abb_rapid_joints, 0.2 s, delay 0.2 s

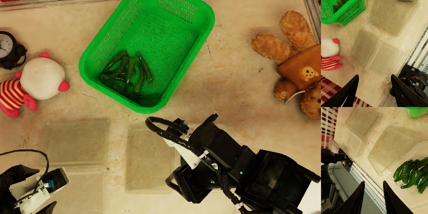R joints 48 74 57 -45 -20 25, 162 -32 150, 2 57 -82, 47 -73 -49, 43. L joints -8 52 59 -77 12 58, 168 248 185, 29 -25 -92, -90 -40 -18, 72. Camera 152 4 749, 27 -3 -96, -12 -99 0
T_ROB_R: MoveAbsJ [48.1,73.9,56.6,-44.8,-20.5,25.3], vmax, fine, tool0;
T_ROB_R: g_MoveTo 42.9;
T_ROB_L: MoveAbsJ [-7.6,51.8,58.6,-77.1,11.9,58.2], vmax, fine, tool0;
T_ROB_L: g_MoveTo 71.6;

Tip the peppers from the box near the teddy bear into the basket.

T_ROB_R: MoveAbsJ [57.4,74.0,58.2,-55.2,-3.0,14.7], vmax, fine, tool0;
T_ROB_R: g_MoveTo 38.0;
T_ROB_L: g_MoveTo 71.8;
